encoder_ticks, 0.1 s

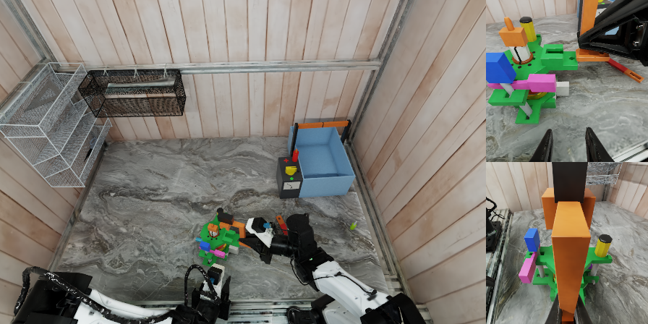R joints 24 59 14 24 -45 -16, 208 -84 148, 32 91 -26, 94 -33 -1, 12. L joints -98 94 48 -22 -63 -67, 103 -19 114, 86 -30 -42, -33 -95 0, 32. Camera -115 -96 903, 63 1 -78, -2 -100 -3
2319,2724,2210,2320,1536,1867,12,931,3117,2589,1795,1327,1291,32

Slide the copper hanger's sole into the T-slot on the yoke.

2317,2718,2214,2317,1534,1867,0,931,3117,2589,1795,1327,1291,32
